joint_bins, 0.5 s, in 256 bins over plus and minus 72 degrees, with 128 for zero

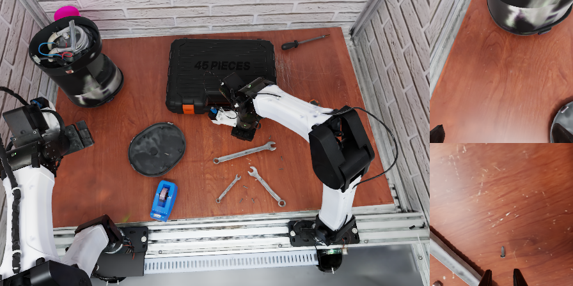R joints 34 115 84 -57 0 -35, 313 -92 48, 1 1 -100, 93 -36 0, 18. L joints 21 61 48 -42 1 0, 269 404 165, 53 18 -83, 34 -94 1, 94. Camera -21 19 856, 35 -2 -94, -4 -100 1

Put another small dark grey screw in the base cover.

128 127 127 129 128 128 52 128 128 128 128 128 128 255
